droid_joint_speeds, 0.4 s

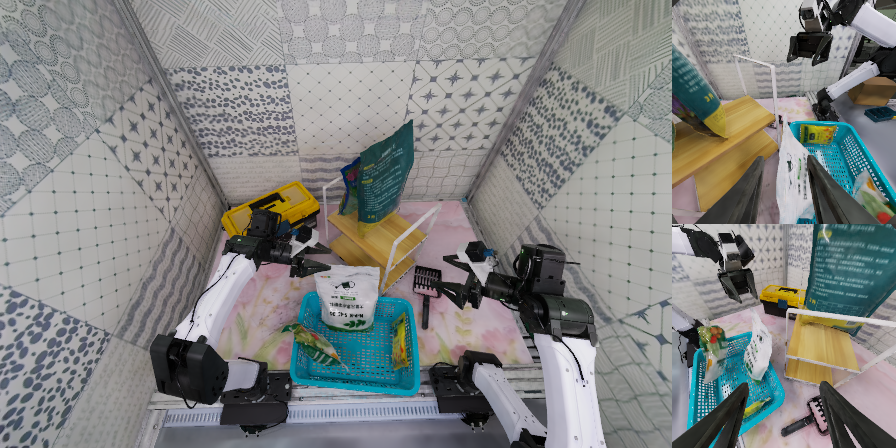R joints -10 43 66 -65 -56 -39, 183 -191 345, 54 75 -39, 81 -58 2, 73. L joints -12 78 72 -51 71 58, 248 90 312, -4 -97 -26, -100 5 -2, 47. Camera -107 66 894, 63 -1 -78, -3 -100 -1

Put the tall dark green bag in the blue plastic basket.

[0.00, 0.00, 0.00, 0.00, 0.00, 0.00, 0.20, -0.24, -0.04, 0.28, 0.70, -0.69, -1.07, 0.35]
